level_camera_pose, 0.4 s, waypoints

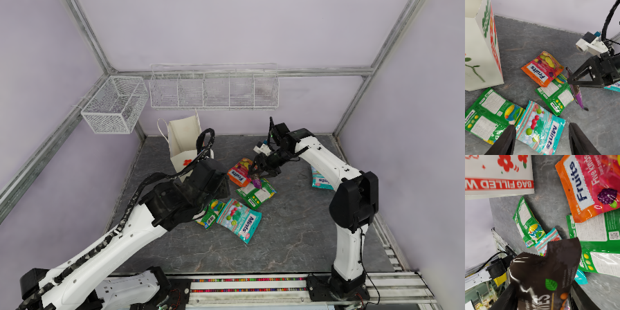R 89 627 416, -69 72 -13, 70 70 13, 51. L -46 509 316, 23 66 72, 96 -28 -4, 54. Camera 792, 0 77 64, 100 0 0
R522657354431572487570570513051 L489627329523566572596472496054

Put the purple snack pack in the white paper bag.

R505642355411545499545589495047 L489626329525564573595468495056
